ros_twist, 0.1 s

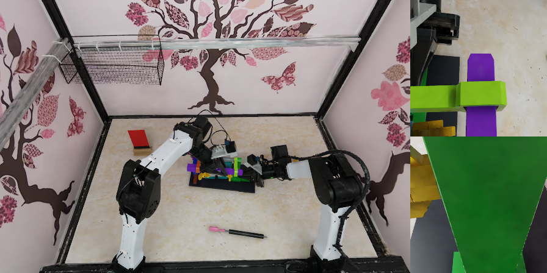R 365 -101 37, 12 90 -41, 99 -15 -3, 2. L 317 -15 154, -25 -69 -68, -97 15 21, 15. Camera -126 64 894, 64 -1 -77, -3 -100 0

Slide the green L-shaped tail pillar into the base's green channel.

right_twist: {linear: {x: -0.003, y: 0.004, z: 0.000}, angular: {x: 0.04, y: -0.03, z: 0.03}}
right_gripper: {position: 0.002}
left_twist: {linear: {x: 0.000, y: 0.000, z: 0.000}, angular: {x: 0.00, y: 0.00, z: 0.00}}
left_gripper: {position: 0.000}
